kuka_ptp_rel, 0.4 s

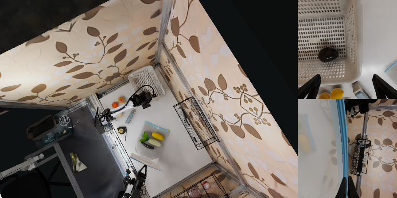R joints 28 37 56 -33 -9 -93, 210 -161 350, 77 59 -24, 18 15 97, 3. L joints -2 120 121 -77 2 4, 460 279 173, 25 -4 -97, -12 -99 1, 90. Camera 421 165 1404, 5 9 -99, 87 -49 0

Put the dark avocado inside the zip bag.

R: GRIP(0.0)
L: PTP_REL {A1 5.16, A2 5.37, A3 7.36, A4 -3.75, A5 -0.29, A6 -0.63}
L: GRIP(90.8)
